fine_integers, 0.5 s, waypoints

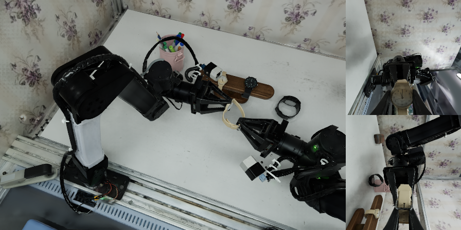R 216 -53 192, 22 97 0, 0 0 100, 14. L 262 -2 191, -5 -99 9, -3 9 100, 31. Camera -100 14 714, 47 17 -87, 33 -94 -1
21642,-5281,19216,2381,21002,21017,1383,26227,-170,19137,14798,-611,-183,3107

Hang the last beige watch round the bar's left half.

21697,-5721,19031,1184,21715,21749,1182,25948,-176,19054,14820,-780,-376,2579
